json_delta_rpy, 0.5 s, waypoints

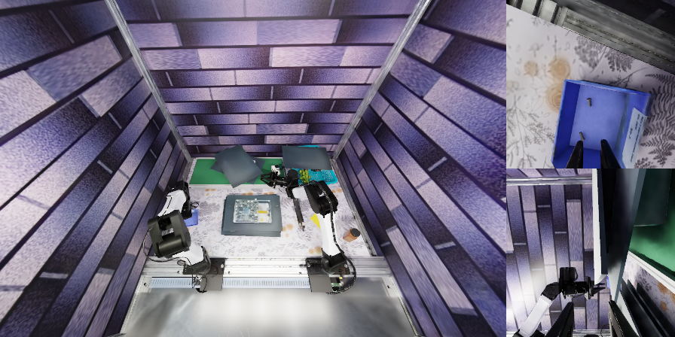R 455 1 135, 23 97 0, -1 0 -100, 32. L 227 448 81, -11 29 -95, 93 38 1, 17. Camera -99 47 920, 63 1 -78, 0 -100 -2

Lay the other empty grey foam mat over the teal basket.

{"right": {"position": {"x": 26.4, "y": 27.6, "z": -1.4}, "rotation": {"roll": -0.6, "pitch": 0.4, "yaw": -16.6}, "grip": 0.34}, "left": {"grip": 0.18}}
